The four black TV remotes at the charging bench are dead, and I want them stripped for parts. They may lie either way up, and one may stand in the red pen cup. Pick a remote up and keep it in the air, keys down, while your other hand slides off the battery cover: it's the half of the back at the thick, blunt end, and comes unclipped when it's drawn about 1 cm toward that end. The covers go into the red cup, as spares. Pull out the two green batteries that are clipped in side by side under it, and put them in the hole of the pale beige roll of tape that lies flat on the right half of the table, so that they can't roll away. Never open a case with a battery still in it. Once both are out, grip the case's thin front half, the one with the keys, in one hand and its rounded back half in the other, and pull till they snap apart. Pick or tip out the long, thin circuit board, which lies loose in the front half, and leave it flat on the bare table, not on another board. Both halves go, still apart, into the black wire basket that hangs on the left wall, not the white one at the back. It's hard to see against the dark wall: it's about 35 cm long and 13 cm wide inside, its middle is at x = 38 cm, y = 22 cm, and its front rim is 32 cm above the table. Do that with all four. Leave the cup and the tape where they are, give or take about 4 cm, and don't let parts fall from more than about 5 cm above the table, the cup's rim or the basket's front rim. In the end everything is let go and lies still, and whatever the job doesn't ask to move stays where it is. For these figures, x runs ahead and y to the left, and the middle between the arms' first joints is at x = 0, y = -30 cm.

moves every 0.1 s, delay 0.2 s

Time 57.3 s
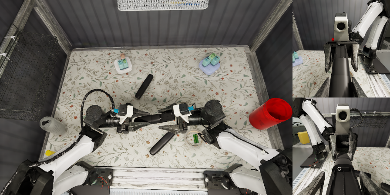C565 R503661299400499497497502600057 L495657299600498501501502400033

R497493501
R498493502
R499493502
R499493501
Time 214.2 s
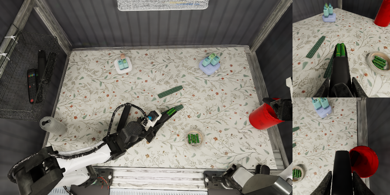C565 R616657311500582558600503497032 L506689308571542556562500421034

R529503501492525491490
R524503500493524492490
R519502499495521493490
R516501499496518493490
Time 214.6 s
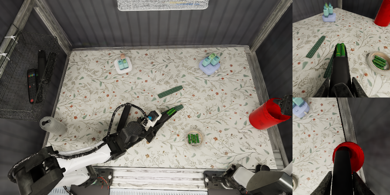C565 R624659312517586548597495475032 L506689308571542556562500421034

R513500498497514494490
R510500498498511495490
R509510499499507496490
R507519500499505497490
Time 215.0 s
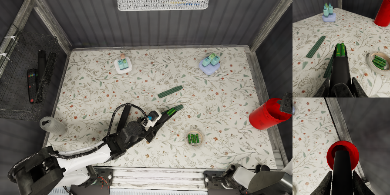C565 R626660312527587541592490462032 L506689308571542556562500421034

R505520500499503498490
R504520499499502498490
R504516500501502497490
R504517499501502497490
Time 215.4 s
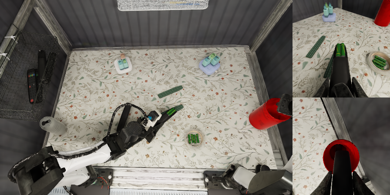C565 R628665312528588539590489459032 L506689308571542556562500421034

R503512498501502497490
R504508499501502496490
R504507499501502496490
R503509498500502497490
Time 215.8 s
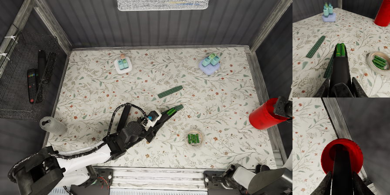C565 R628670312528588539590489458032 L506689308571542556562500421034

R502510498
R502509498
R501509498
R501508497
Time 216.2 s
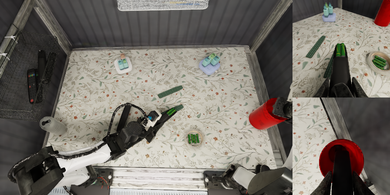C565 R628672312529587539590489458032 L506689308571542556562500421034

R501505497
R501503497
R501501497
R501501497
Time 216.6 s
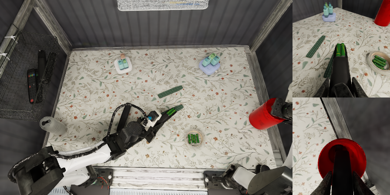C565 R628674312529587539590489458032 L506689308571542556562500421034

R501502496
R501502497
R501501498
hold
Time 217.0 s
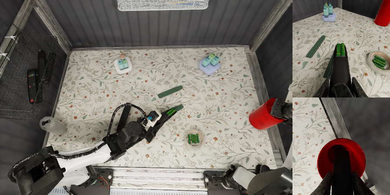C565 R628674312531587538589487457032 L506689308571542556562500421034

hold
hold
hold
hold
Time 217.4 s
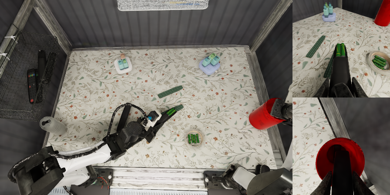C565 R629674311532587538589487457032 L506689308571542556562500421034

R499500500500499500518
R499500500500499500518
R499500500500499500517
hold
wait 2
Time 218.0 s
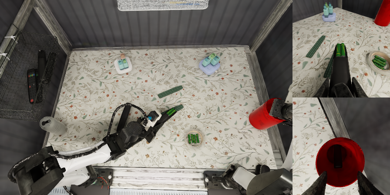C565 R629674311532587538589486457049 L506689308571542556562500421034

R496490495
R492479490
R488478489498502503500
R486478492496504505500
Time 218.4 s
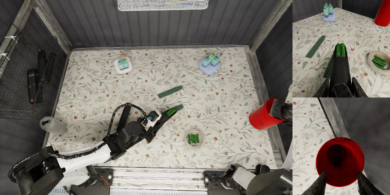C565 R628674311532587538589486457049 L506689308571542556562500421034

R474487496494507508500
R464496496491509510500
R461503495489511511500
R462505495489512510500
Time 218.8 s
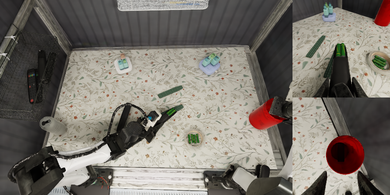C565 R622667311530588538589489456049 L506689308571542556562500421034

R462504495490513509500
R463504495491513507500
R462504496491513506500
R463504497492513506500
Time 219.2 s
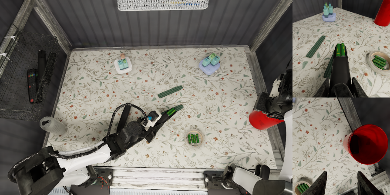C565 R607668313522593530588494454049 L506689308571542556562500421034

R465504498492513505500
R465504498492513505495
R464505499492512504494
R465505499492512504500
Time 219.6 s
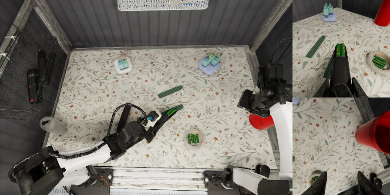C565 R593669314517596524586497449049 L506689308571542556562500421034

R464505499493512503500
R464505499493512503500
R465505499493511503500
R465506500492511503495
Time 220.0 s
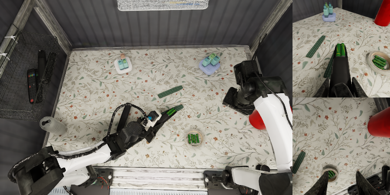C565 R577672316512598518583500444044 L506689308571542556562500421034

R464507500492511503495
R462507499492510503500
R461508498492510503500
R461508498492510504500
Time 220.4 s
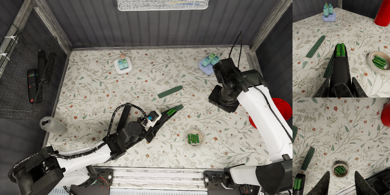C565 R566673319510599514580501441039 L506689308571542556562500421034

R462508498492510504500
R462509498491509504495
R461509497491509504495
R462510497491509503500
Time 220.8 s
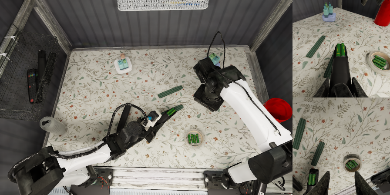C565 R550676321504599510577503436037 L506689308571542556562500421034

R461511495490509503500
R461512494490510504500
R463513494490509504500
R463515492489510504500
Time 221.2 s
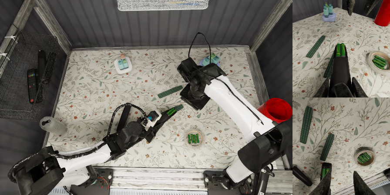C565 R538679322500600506574504433035 L506689308571542556562500421034

R464515493489510505500
R473512494491508503500
R479511492491508503500
R482510492492508503500
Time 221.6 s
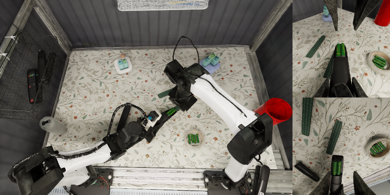C565 R525683321494600499569504428035 L506689308571542556562500421034

R487508493493506502500
R491508493493505501500
R494509493494504500500
R497513493494503499500
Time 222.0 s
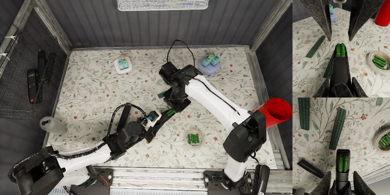C565 R519685320489599496565504424035 L506689308571542556562500421034

R498516493494502498500
R501519492494502497500
R502517493494502497500
R503517493494501496500
